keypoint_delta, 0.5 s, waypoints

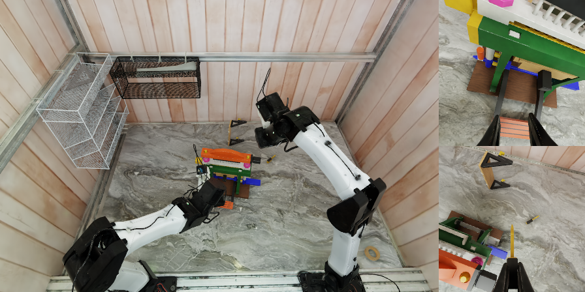R 165 629 541, -6 86 51, 97 -6 22, 10. L -19 779 421, 19 66 73, 95 -30 2, 31. Camera 887, 0 78 63, 100 0 0

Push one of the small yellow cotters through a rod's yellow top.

R440515361548461557529466537 L463508491512552433524566381
